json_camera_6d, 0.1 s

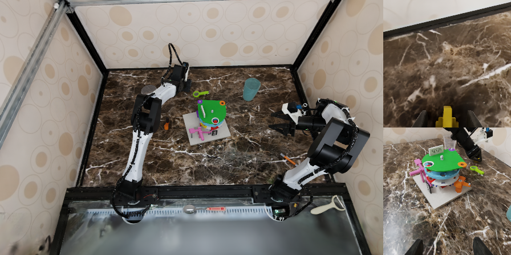R 345 -30 852, -86 -11 50, 35 -84 42, 56. L -34 -252 1155, 23 -26 94, 95 26 -17, 41. Camera 923, -2 -47 -88
{"right": {"position": [0.345, -0.030, 0.852], "rotation": [-0.371, -0.537, -0.757, 0.352, -0.836, 0.421], "gripper": 0.056}, "left": {"position": [-0.034, -0.252, 1.155], "rotation": [0.198, -0.929, -0.311, 0.952, 0.259, -0.166], "gripper": 0.041}}

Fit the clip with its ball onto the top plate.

{"right": {"position": [0.345, -0.030, 0.853], "rotation": [-0.370, -0.538, -0.758, 0.352, -0.836, 0.421], "gripper": 0.056}, "left": {"position": [-0.033, -0.255, 1.157], "rotation": [0.202, -0.931, -0.304, 0.951, 0.260, -0.165], "gripper": 0.040}}
